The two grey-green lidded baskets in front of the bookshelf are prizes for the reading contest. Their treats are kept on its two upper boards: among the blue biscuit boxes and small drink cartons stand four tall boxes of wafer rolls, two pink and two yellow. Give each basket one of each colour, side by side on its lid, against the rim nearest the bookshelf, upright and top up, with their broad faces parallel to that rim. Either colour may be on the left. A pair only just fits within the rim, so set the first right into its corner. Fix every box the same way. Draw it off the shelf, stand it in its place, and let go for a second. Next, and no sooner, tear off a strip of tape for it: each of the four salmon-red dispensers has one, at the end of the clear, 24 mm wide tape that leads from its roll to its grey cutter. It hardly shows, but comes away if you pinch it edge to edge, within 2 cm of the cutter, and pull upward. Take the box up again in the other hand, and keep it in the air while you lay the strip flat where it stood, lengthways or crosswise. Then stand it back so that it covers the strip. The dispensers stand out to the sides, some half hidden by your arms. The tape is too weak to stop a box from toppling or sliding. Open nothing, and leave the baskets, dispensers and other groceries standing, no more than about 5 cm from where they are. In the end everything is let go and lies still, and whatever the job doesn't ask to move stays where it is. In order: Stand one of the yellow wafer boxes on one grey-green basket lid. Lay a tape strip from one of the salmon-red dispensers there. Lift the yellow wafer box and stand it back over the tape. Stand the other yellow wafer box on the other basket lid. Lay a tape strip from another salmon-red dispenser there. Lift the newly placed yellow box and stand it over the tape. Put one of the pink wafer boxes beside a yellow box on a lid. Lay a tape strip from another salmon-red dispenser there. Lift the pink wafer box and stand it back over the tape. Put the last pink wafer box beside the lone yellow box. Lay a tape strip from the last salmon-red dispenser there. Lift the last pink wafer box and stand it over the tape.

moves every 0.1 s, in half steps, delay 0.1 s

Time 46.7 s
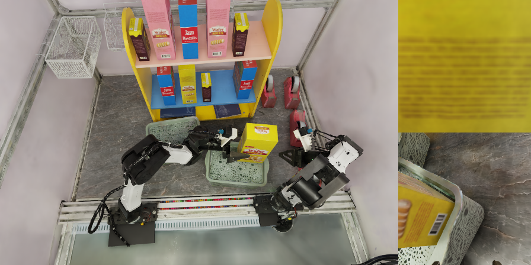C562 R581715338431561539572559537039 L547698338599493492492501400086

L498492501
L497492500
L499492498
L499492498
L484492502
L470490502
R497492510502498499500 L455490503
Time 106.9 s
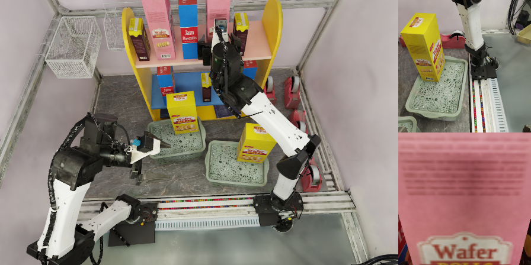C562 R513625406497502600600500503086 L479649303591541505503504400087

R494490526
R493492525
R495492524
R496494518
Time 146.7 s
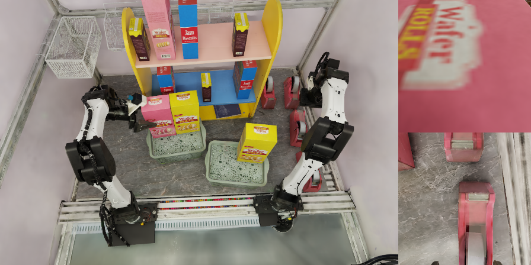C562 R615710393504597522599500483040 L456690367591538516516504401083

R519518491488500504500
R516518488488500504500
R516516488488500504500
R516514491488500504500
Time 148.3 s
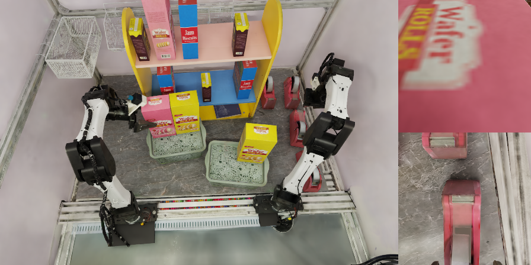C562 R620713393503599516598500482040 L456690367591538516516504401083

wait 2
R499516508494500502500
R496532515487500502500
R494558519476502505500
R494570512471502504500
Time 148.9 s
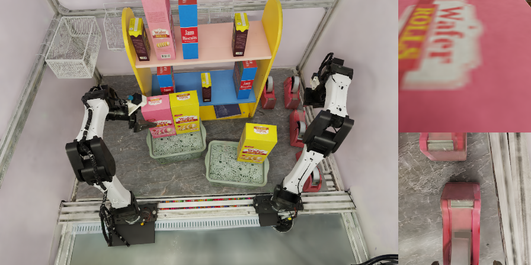C562 R621719396501600510598501482040 L456690367591538516516504401083

R489564505471504504500
R488552497475504503500
R491536491481504501500
R493528487486504501500
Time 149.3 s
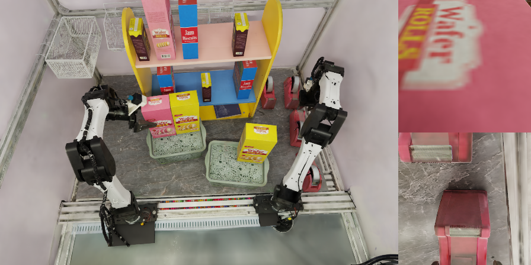C562 R620728397499600499598501482040 L456690367591538516516504401083

R495524489487504499500
R494518492490504500500
R494518495490502500500
R494516495493502500500
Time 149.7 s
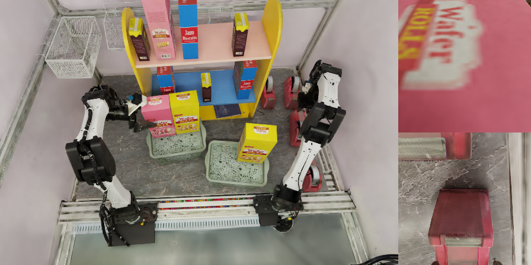C562 R620731397498600495598501482040 L456690367591538516516504401083

R494516495493502500500
R494520495493502500500
R494522495493502500500
R494518495493502500500
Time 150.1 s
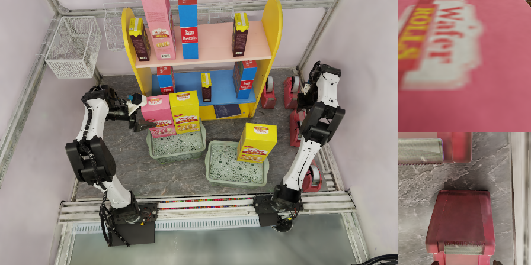C562 R620733397498600493598501482040 L456690367591538516516504401083

R494512495494502499500
R492508496
R492508496
R494508495
R494508495
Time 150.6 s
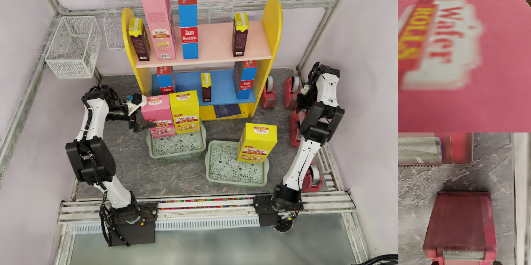C562 R620733397498600493598501482040 L456690367591538516516504401083

R495508496
R495508496
R496508495
R496506495
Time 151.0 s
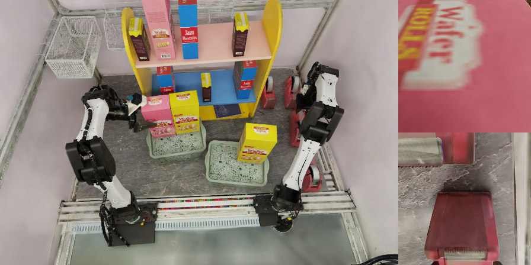C562 R620734397499600492598500481040 L456690367591538516516504401083

R498506497
hold
hold
hold
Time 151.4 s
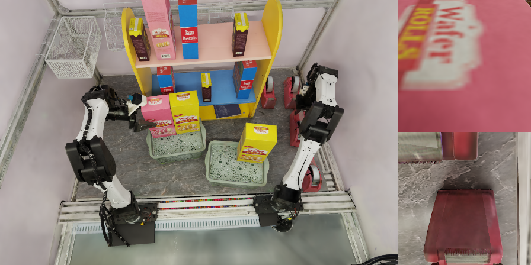C562 R619734396499600491598500481040 L456690367591538516516504401083

R501500502500500500477
R501500502500500500477
R501498502502500499488
R501498502502500499495
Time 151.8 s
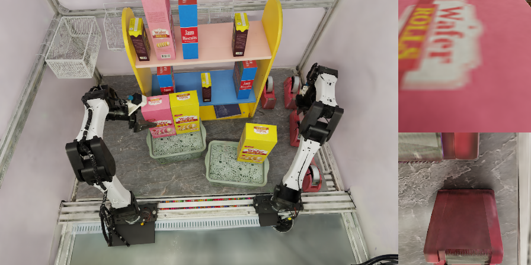C562 R619735396498600490598500481023 L456690367591538516516504401083

R501498502502500499495
R501498502502500499495
R501498502502500499505
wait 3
R498492501
R498486501504500499500
R500476500507500500500
R500466500510500500500
R500450500514500499500
R502432499518500497500
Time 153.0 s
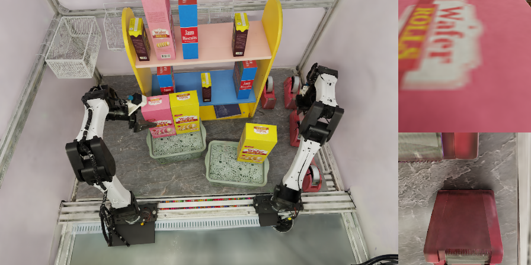C562 R619735396499600492598500481023 L456690367591538516516504401083

R500404497526500496500
R500374493535500494500
R466352480542500494500
R434342474547498493500
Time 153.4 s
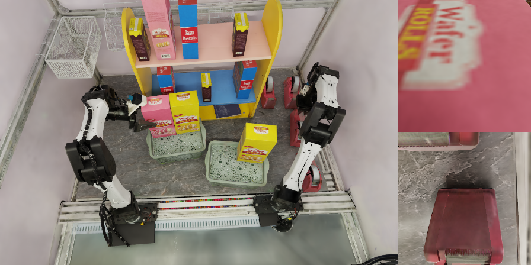C562 R618729393500600497598499481023 L456690367591538516516504401083

R446368487541500495500
R436394494536498499500
R437440489526500501500
R428464473517502503500
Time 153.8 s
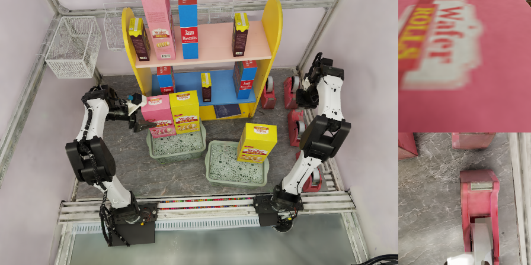C562 R607712388503599514598499483023 L456690367591538516516504401083

R444462481516502501500
R446446487522504499500
R444444484524506500500
R433446472522504499500
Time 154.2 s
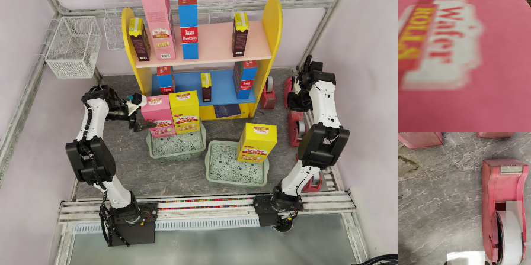C562 R598709385503598519599501483023 L456690367591538516516504401083

R449452480519504499500
R451452484519504499500
R449458480519506499500
R437456474519506499500
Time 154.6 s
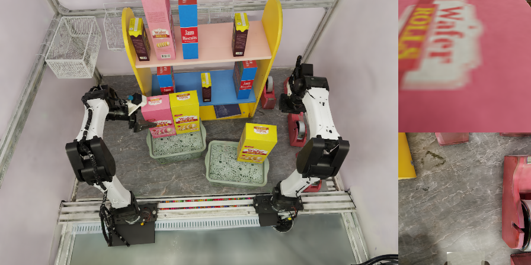C562 R587705381502597525599502484023 L456690367591538516516504401083

R449456480519506499500
R452454485520506498500
R449458485520508498500
R437458481520506498500
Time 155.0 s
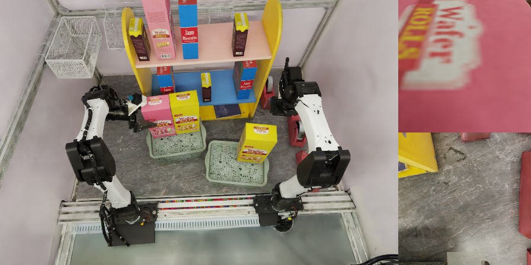C562 R574701377502595532599502487023 L456690367591538516516504401083

R451460486517506500500
R453460497517508500500
R448462503517508500500
R432458505519506499500
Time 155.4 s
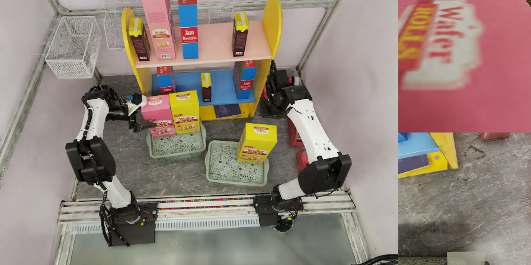C562 R563698374502593535599502489023 L456690367591538516516504401083

R447458509519506499500
R451456518520508500500
R446460524519508499500
R432462529519506499500
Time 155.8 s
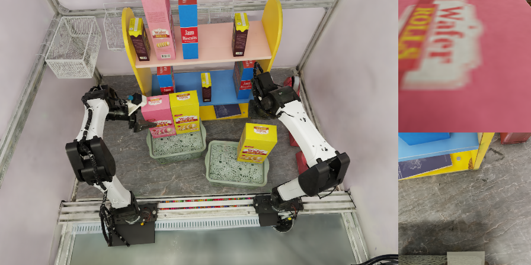C562 R554696374502592540599502490023 L456690367591538516516504401083

R446466524516506501500
R448466523517506503500
R442464522518506501500
R427462526521504502500
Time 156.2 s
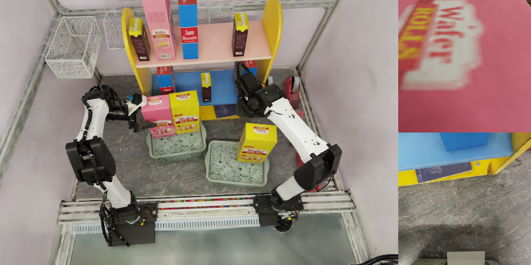C562 R541694376501590543600502492023 L456690367591538516516504401083

R441466521518504501500
R447468516520504503500
R441466511521504502500
R430464509522504504500
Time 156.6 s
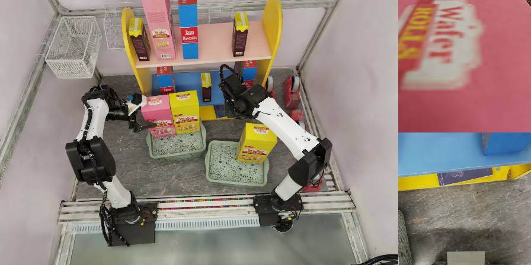C562 R532694376501588547600502495023 L456690367591538516516504401083

R419464494524500505500
R428466483525502507500
R434464474527504507500
R459466488523506508500
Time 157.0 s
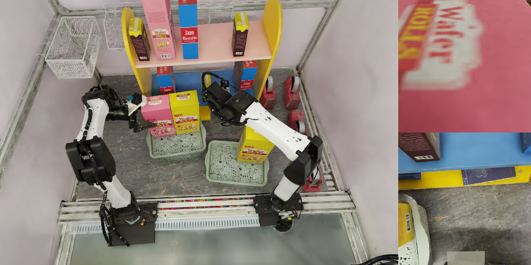C562 R517693371497585553600503501023 L456690367591538516516504401083

R464470484523506508500
R462472475524506505500
R455472461526504506500
R461470467522502506500
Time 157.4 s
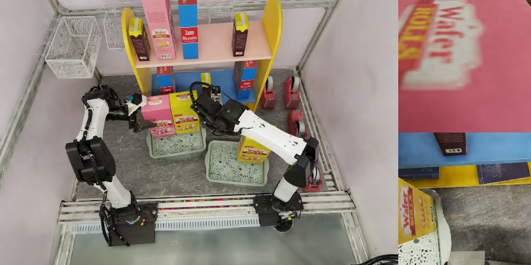C562 R507692362493580559600505505023 L456690367591538516516503401083

R468474469523504508500
R468472469524506510500
R461470459527504510500
R466468467523504511500
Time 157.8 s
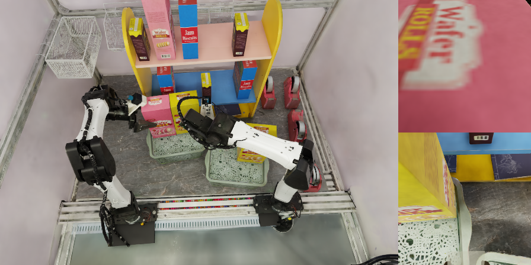C562 R499691354490576564599506509023 L456690367591538516516503401083

R468470469524504512500
R466474467525506511500
R457476457527504510500
R464476467524502510500
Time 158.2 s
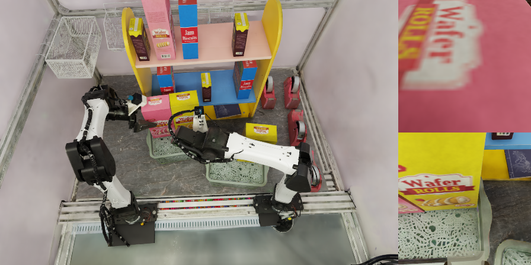C562 R494690346485571569599509512023 L456690367591538516516503401083

R464478471524504510500
R466474473524504510500
R463476470524504510500
R462476468523502511500
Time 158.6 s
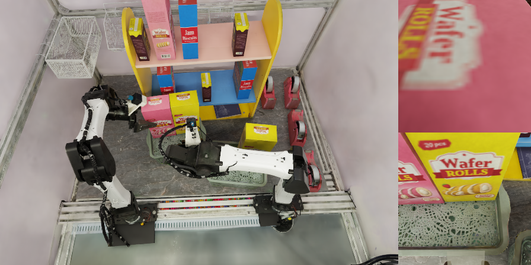C562 R487691338482565574598509516023 L456690367591538516516503401083

R475468486518506511500
R482462496517506513500
R483460497517506513500
R484464495517504510500
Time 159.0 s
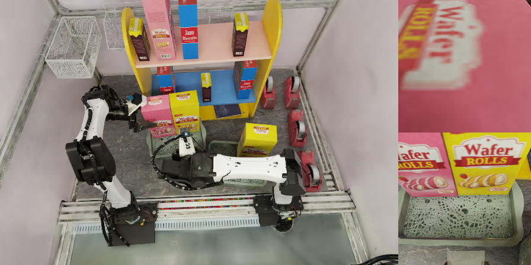C562 R484691334480561576598510518023 L456690367591538516516503401083

R483468493515504511500
R485468496514504509500
R487468499514504509500
R486468498514504509500
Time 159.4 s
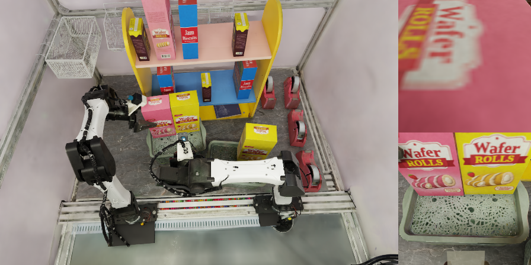C562 R481691331478559578598510519023 L456690367591538516516503401083

R486468498514504509500
R488468501511504509500
R492468506509506509500
R495466511509506509500
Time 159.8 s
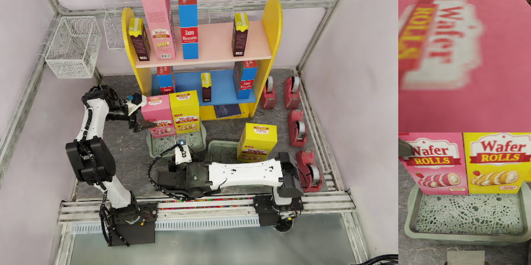C562 R480691330477557579597511520023 L456690367591538516516503401083

R497468512510506507500
R501470512509506506500
R500472510509506506500
R500476510508504504500
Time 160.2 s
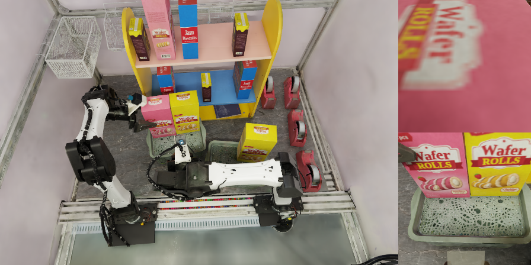C562 R479688330477555580597513519023 L456690367591538516516503401083

R502486506506502501500
R502494503
hold
hold
